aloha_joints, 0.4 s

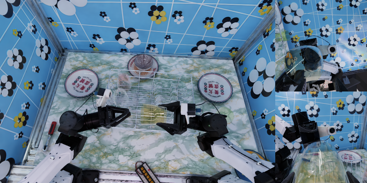R joints 25 77 25 68 -58 15, 227 -44 277, 10 98 14, 99 -10 -2, 68. L joints -18 58 23 47 56 -92, 222 85 295, 26 -96 10, -14 7 99, 42. Camera 10 39 865, 47 1 -88, 5 -100 1
[-0.309, 1.013, 0.393, 0.820, 0.981, -1.606, 0.45, 0.435, 1.336, 0.430, 1.189, -1.020, 0.262, 0.73]

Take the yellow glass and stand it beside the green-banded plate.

[-0.463, 1.128, 0.449, 0.845, 0.834, -1.557, 0.46, 0.434, 1.336, 0.430, 1.190, -1.021, 0.262, 0.30]
